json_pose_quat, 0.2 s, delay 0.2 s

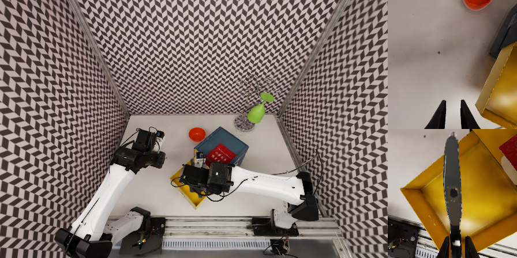R 140 51 216, 37 22 -90, 16 -97 -17, 14. L 245 226 238, 49 -16 -86, -31 -95 0, 15. Camera -113 55 889, 63 2 -78, 1 -100 -2
{"right": {"position": [0.140, 0.051, 0.216], "rotation": [0.100, -0.973, -0.064, -0.199], "gripper": 0.014}, "left": {"position": [0.245, 0.226, 0.238], "rotation": [0.042, 0.952, -0.154, 0.261], "gripper": 0.015}}

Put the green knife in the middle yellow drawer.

{"right": {"position": [0.147, 0.069, 0.210], "rotation": [0.106, -0.967, -0.023, -0.229], "gripper": 0.000}, "left": {"rotation": [0.042, 0.952, -0.154, 0.262]}}
